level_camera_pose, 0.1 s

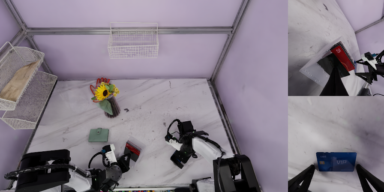R 188 867 305, -9 99 7, 66 1 75, 95. L -81 836 293, 46 42 78, 64 -76 3, 0. Camera 882, 0 78 63, 100 0 0
R547717326491599507566501575095 L480709323546542578564424503000

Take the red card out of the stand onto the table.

R544706327488599507565503576087 L479711322547545576567426503000
